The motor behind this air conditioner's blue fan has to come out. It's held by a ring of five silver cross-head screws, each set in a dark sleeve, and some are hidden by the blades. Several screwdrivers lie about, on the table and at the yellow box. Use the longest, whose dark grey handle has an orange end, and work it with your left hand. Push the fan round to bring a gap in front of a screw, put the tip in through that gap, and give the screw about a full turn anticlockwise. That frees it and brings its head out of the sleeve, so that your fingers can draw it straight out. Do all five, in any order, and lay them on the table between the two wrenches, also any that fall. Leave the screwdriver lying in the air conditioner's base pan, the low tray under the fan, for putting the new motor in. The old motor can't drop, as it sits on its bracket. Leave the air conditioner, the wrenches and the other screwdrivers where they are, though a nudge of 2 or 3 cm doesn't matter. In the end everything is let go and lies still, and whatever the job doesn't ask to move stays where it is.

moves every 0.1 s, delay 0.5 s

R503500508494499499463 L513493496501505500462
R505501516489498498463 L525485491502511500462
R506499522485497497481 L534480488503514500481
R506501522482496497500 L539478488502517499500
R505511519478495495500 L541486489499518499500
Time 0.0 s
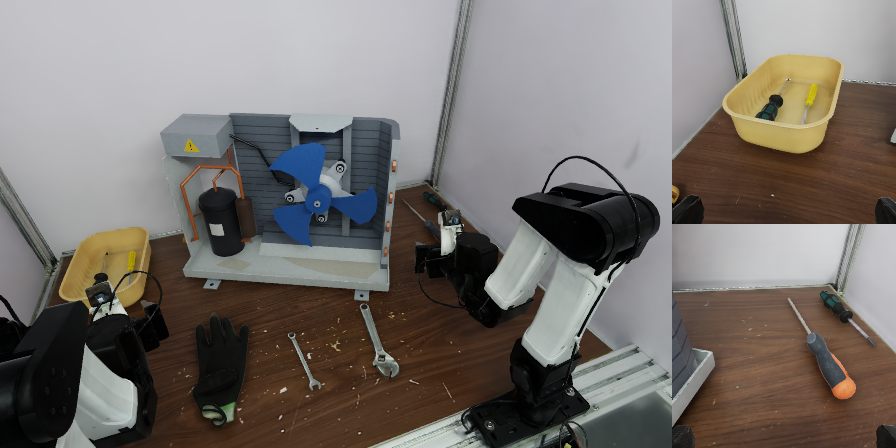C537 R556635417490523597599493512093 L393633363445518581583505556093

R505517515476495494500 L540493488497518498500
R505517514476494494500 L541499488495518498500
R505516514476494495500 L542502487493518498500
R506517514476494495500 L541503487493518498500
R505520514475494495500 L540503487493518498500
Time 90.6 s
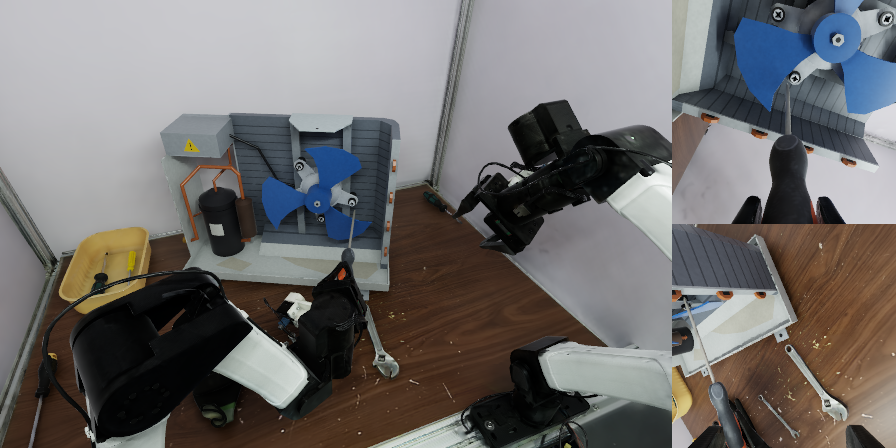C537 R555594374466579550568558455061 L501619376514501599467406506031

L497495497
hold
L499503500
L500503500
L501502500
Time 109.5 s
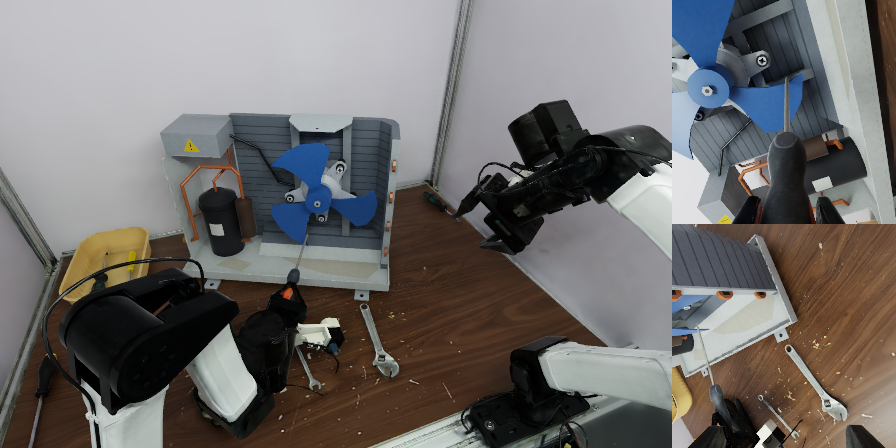C537 R555594374466579550568558455061 L473632377506508600461592495030

L520482503505504498490
L520483503505504498490
L519485503505504498490
L518485504505504498490
L517486505505505498490
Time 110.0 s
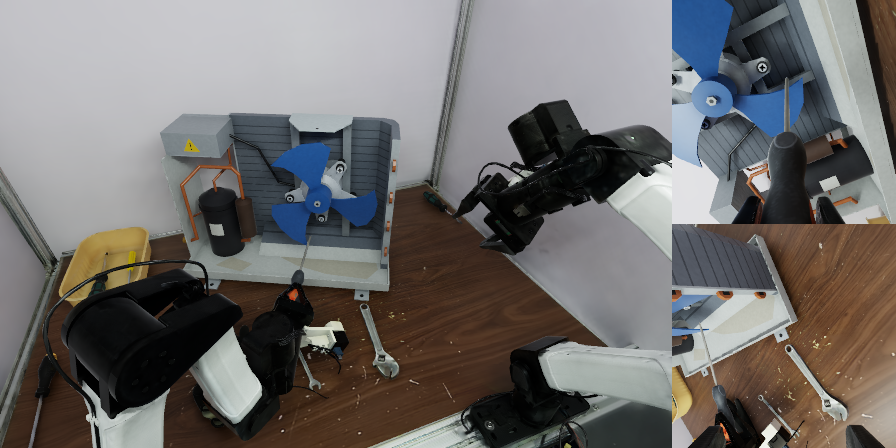C537 R555594374466579550568558455061 L476632376505508600456590495031

L516485505505505498490
L515485506505505498490
L515484506505505498490
L515485506505505498490
L516485506504506499490
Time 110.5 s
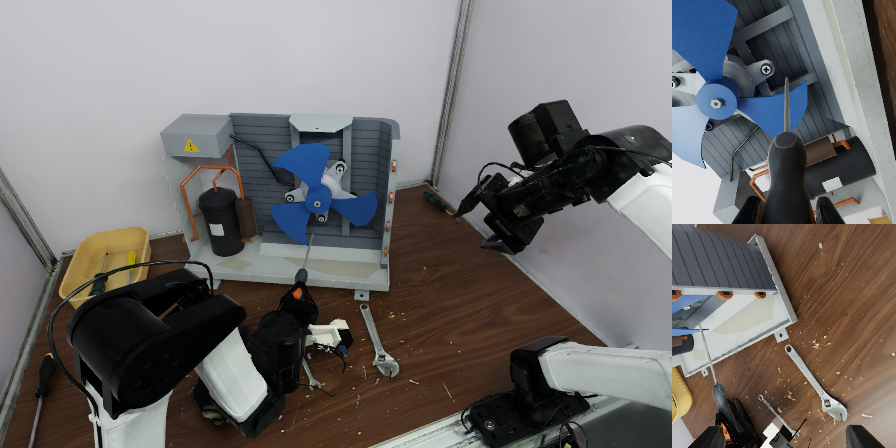C537 R555594374466579550568558455061 L477632377504508600457590495031

L516486506504506499490
L516486505504506499490
L515485505505505498490
L514485505505505498490
L514485505505505498490
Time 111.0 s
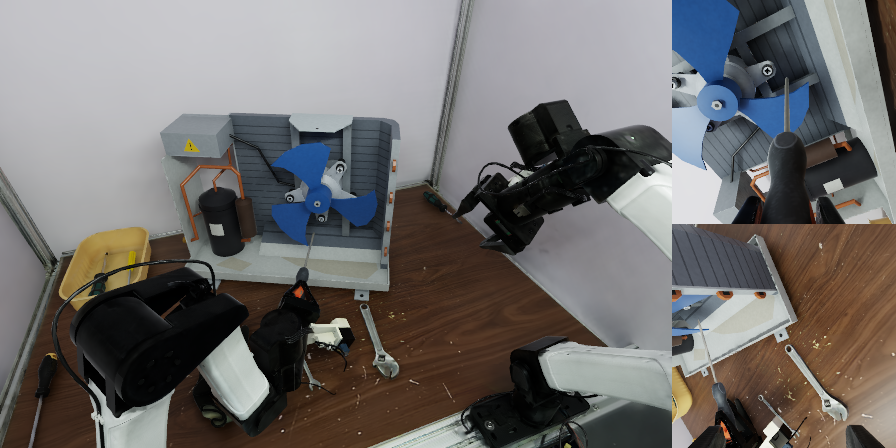C537 R555594374466579550568558455061 L478632377504507600457590495031

L515484505505506498490
L513486503504505498490
L510490501503504499490
L505493500502503499490
L502493500
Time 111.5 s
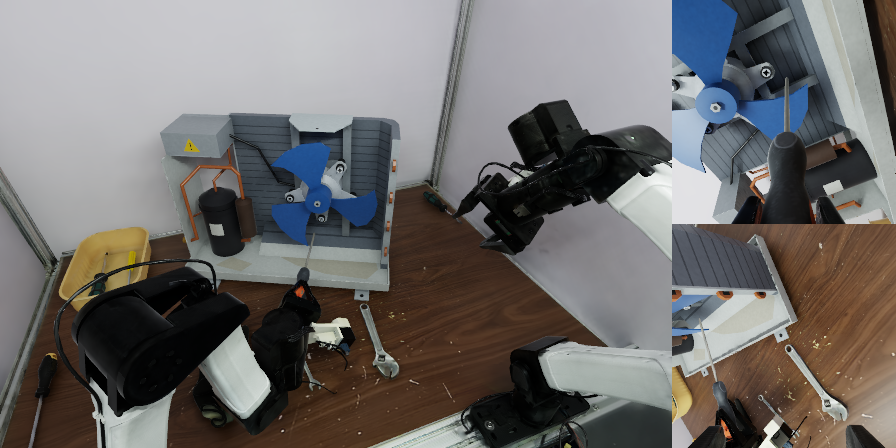C537 R555594374466579550568558455061 L478632378504508600456590495031

L502494500
L501494500
L500494500
L499495500
L499495500
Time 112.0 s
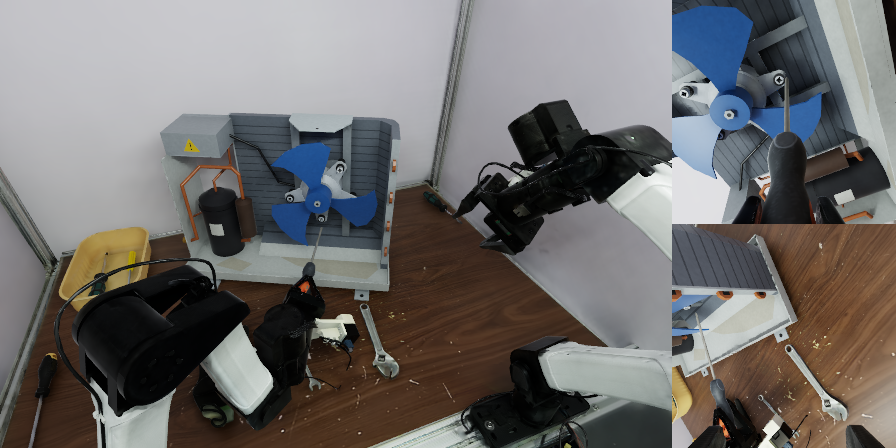C537 R555594374466579550568558455061 L481630379508505600456590499031

L499496500
L499496500
L499498500
hold
hold
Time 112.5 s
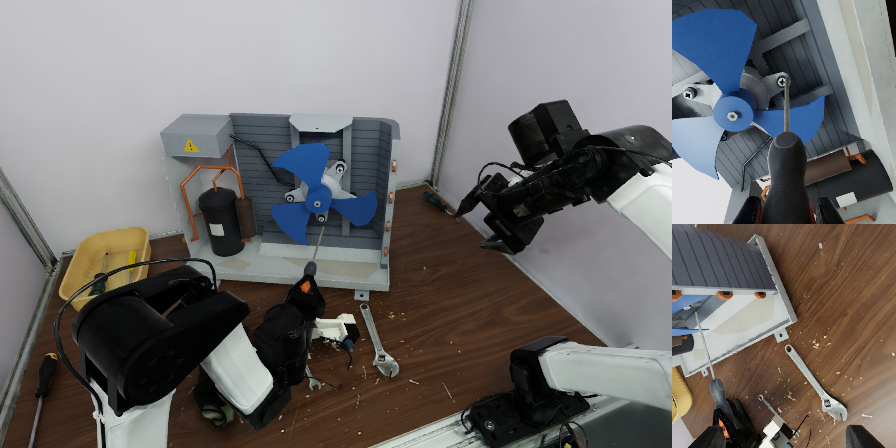C537 R555594374466579550568558455061 L482629379509505599457590500031

hold
hold
L500501500500499500490
L500501501501498500490
L500501502
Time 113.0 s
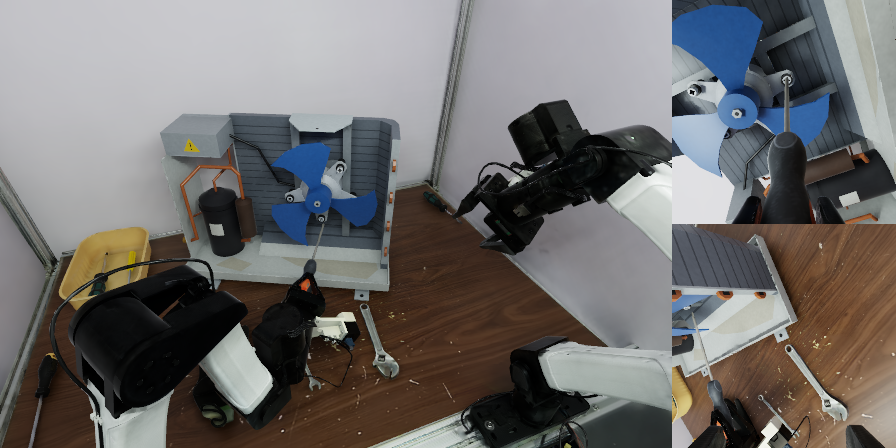C537 R555594374466579550568558455061 L482628379509504600458591501031

L500501503
L500505502
L500508502
L500509502498499502490
L500510503498499502490
L500510503498499502490
L499511502497499503490
L500512502497499503490
L500513502497499503490
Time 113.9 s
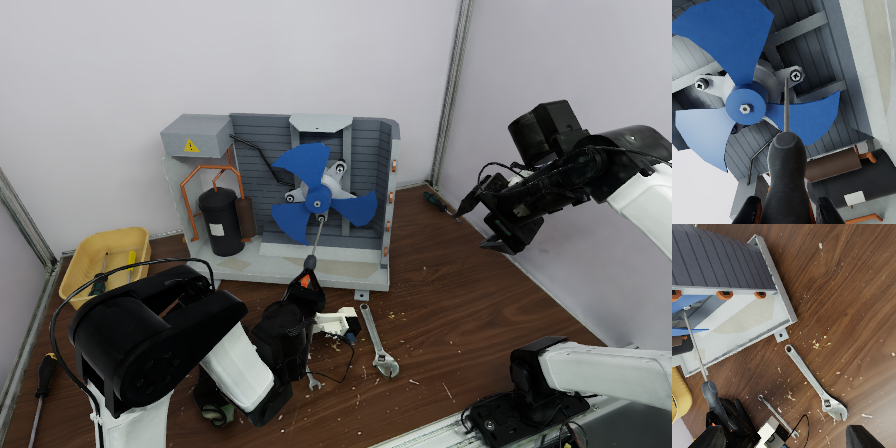C537 R555594374466579550568558455061 L482626380508501600460591503031

L500513502497499503490
L499513502497499503490
L499509501498500502490
L500504501
hold
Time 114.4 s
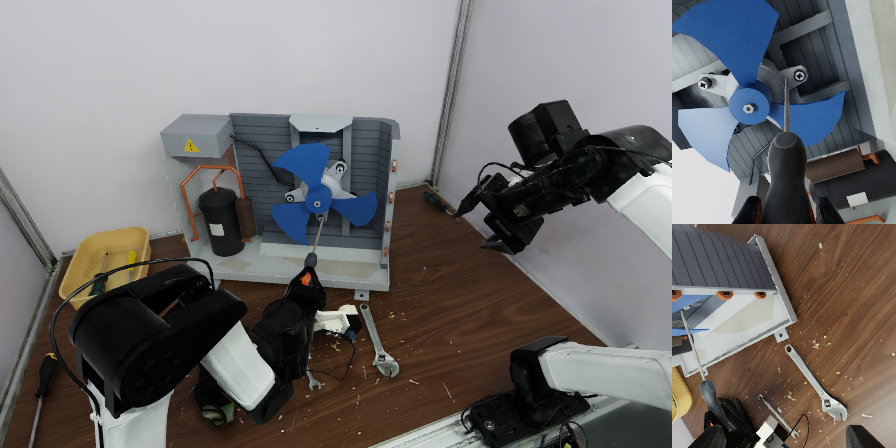C537 R555594374466579550568558455061 L482625380508500600460592503031

hold
L500501501
hold
hold
L499501501
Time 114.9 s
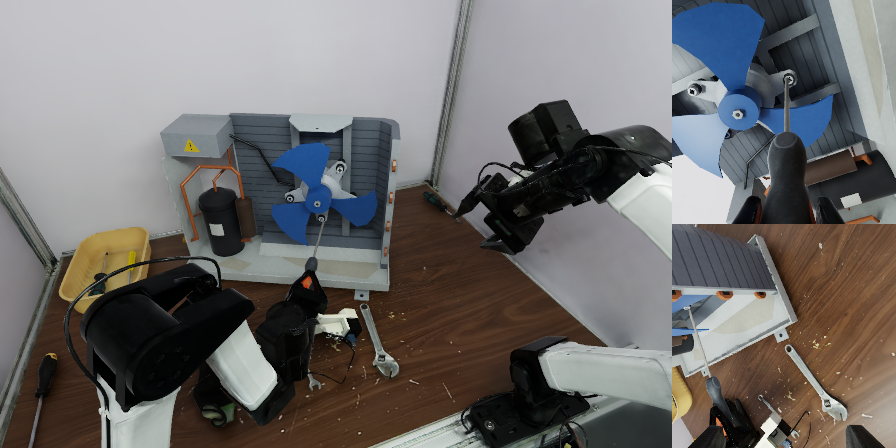C537 R555594374466579550568558455061 L482628381508502600458591501031

L500501501
L500501501
hold
hold
L500501501
hold
hold
hold
L501500501
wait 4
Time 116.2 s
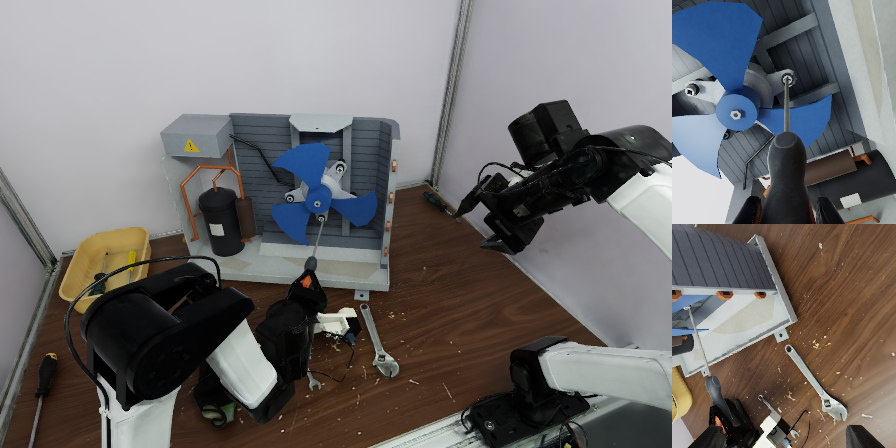C537 R555594374466579550568558455061 L482628381508503600458591501030

hold
hold
L500500501
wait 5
L500500501
hold
L500499502
L500500502
L501500503
L500500503
L500500503
L500500503
L500500503
L500500503
L501500503
L501500503
L500500503
L501500503
L501500503
L501500503
L501500503
L501500503
L500500500
L500500498
L499500494
L498501490
L498501487
L497501484
L495500485
L497497486
L497493487
L497492489
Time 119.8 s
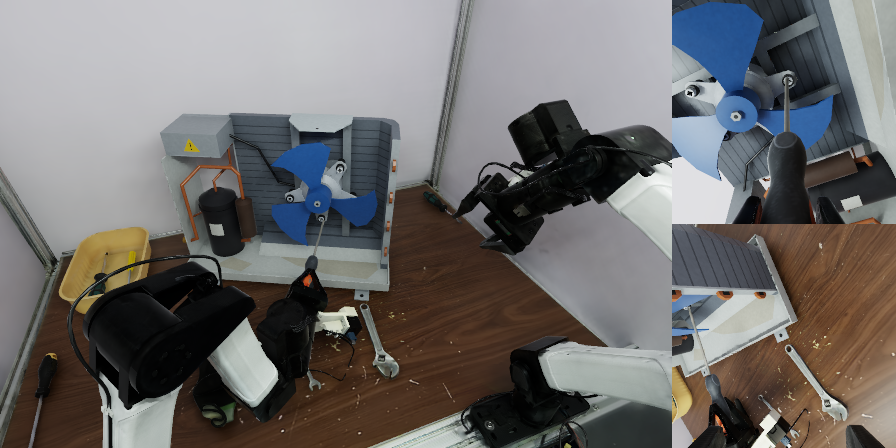C537 R555594374466579550568558455061 L482628382508503600458591501030

L497491491
L497490493502499498490
L497490494502499498490
L497490495502499498490
L497490496502499498490
